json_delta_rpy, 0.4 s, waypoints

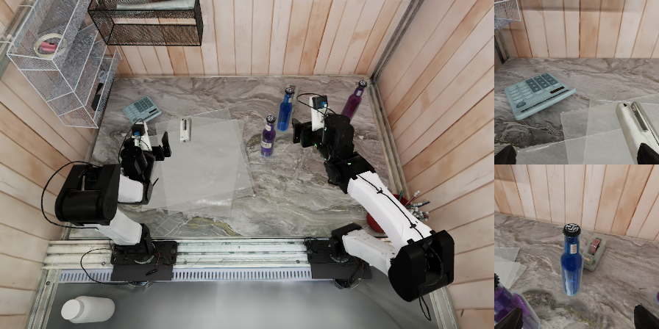R 347 -201 239, 91 22 -35, 25 -97 4, 83. L 375 311 108, 98 2 -20, 2 -100 0, 95. Camera -165 -12 924, 46 -1 -89, -1 -100 0

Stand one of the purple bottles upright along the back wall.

{"right": {"position": {"x": -13.9, "y": 66.9, "z": -8.9}, "rotation": {"roll": -1.4, "pitch": 10.2, "yaw": 12.0}, "grip": 0.77}}
